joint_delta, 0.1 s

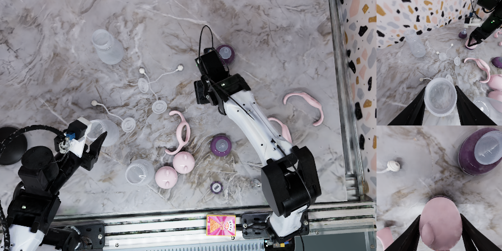R joints 23 120 88 -44 3 15, 419 -140 38, 24 4 -97, 13 -99 -1, 66. L joints -14 58 31 -7 16 12, 301 184 159, 70 -46 -54, -55 -83 -1, 48. Camera 221 -45 943, 10 -2 -99, -6 -100 1

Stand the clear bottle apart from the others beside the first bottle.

R500500500500500500489 L501498502496501501494
